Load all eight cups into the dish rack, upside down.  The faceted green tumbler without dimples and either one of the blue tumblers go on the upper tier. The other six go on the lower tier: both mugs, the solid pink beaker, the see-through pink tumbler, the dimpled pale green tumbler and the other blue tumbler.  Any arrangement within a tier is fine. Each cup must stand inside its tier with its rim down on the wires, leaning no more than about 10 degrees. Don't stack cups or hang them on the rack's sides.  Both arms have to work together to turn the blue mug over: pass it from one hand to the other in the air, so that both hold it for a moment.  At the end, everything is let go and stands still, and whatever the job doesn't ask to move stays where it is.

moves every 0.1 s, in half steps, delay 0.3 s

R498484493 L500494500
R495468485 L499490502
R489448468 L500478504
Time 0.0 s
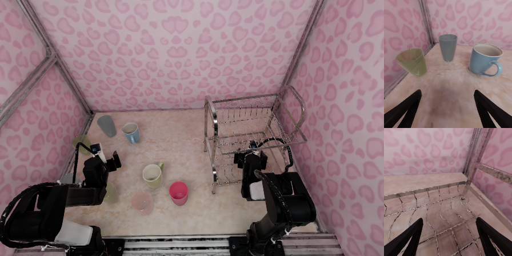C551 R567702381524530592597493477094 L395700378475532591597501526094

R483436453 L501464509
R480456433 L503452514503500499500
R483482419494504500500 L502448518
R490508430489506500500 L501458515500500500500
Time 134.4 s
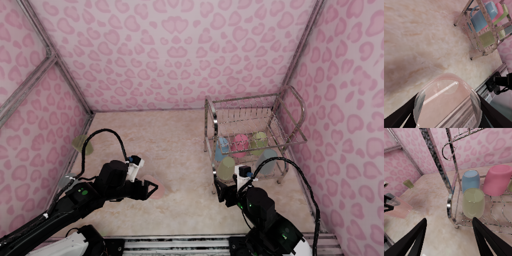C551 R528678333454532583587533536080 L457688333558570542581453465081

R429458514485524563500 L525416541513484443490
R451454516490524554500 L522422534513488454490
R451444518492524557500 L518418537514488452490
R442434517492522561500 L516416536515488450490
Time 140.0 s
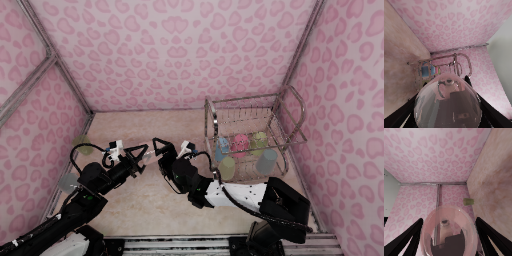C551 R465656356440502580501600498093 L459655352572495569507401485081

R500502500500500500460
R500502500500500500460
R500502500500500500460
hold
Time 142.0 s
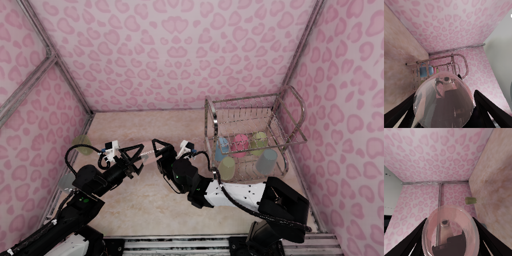C551 R464655356439500579498600499074 L455653349572491569505402482093

R551512421501508458490 L452576510474486541500
R549518439501508462490 L469572508475490538500
R558528449504508456490 L469566503475492538500
R565536452503508452490 L464562499477490538500
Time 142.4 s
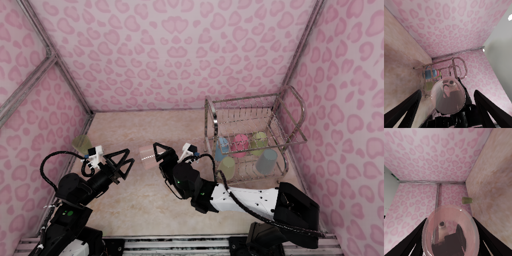C551 R469653347441506580509600500074 L443654346565498576516403483093

R563536453504506455490 L460554500480490535500
R572528457507506453490 L456558496478490536500
R581532462508506450490 L453562495476488540500
R574536468508506452490 L458556493478490536500
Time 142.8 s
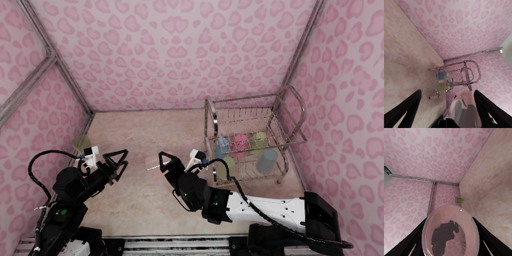C551 R477652339444513582526597503074 L437659348559513580532406492093

R578536474508506450490 L455558489476490536500
R582540480509506448490 L446564490473488537500
R577542484508504450490 L449558489474488535500
R583542489508504450490 L447556487476488536500
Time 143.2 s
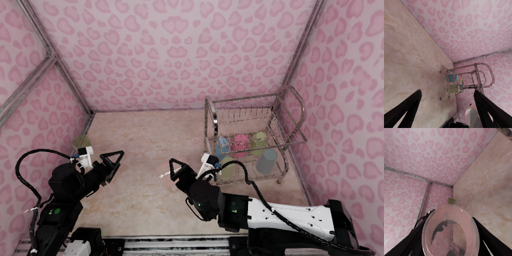C551 R488651333448517584541591507074 L431662348551526582546411499093

R586542494509504448490 L446556484475488538500
R579544495508504450490 L444552483476488536500
R583544501506504449490 L445550481474488535500
R587546507504506448490 L444550479474490535500
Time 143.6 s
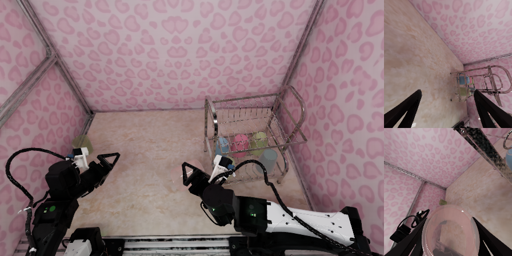C551 R501653331452521585557581511074 L423667348540538583559419509093

R592546511503506448490 L442550478472490534500
R588554510501504447490 L438550477472490534500
R582560509497502445490 L439550475471490536500
R577564510496500447490 L440548473472490534500
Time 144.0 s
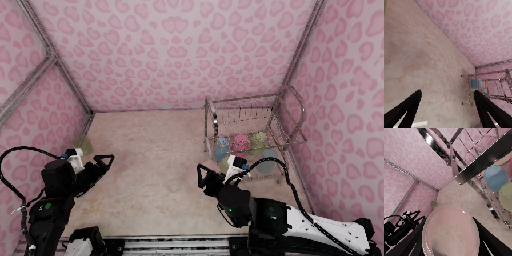C551 R515653332460524589570570512074 L415670348528549583569430519093

R573566510496498449490 L437546470471490536500
R567568508495496451490 L428546469469490537500
R548560503493494457490 L437544470470492534500
R541556505494492459490 L432546466468492535500
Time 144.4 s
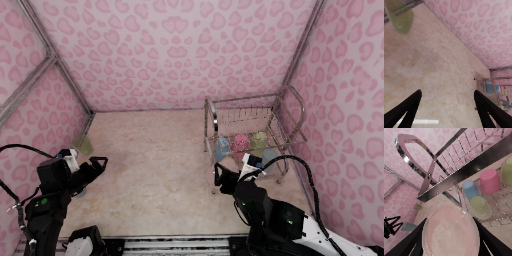C551 R529658335472529591583556508074 L407673347516558580576441527093

R542556507496492460490 L426546459464492538500
R531546508497492469490 L442538461469494531500
R527538508500492470490 L439538458467494530500
R518530509502488471490 L438538453465496530500
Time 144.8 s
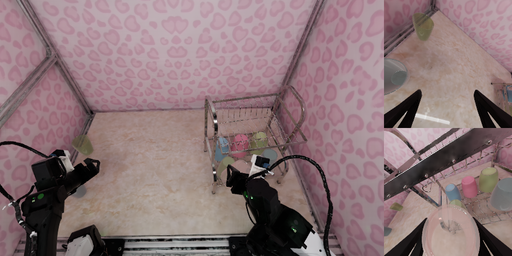C551 R542665337484535593593538502074 L396676345500566575583457537093

R520526510505492476490 L442536455467494526500
R518514513508492478490 L450534456466496523500
R511504515511490481490 L459532455469498520500
R511502515511490483490 L461528455470498518500
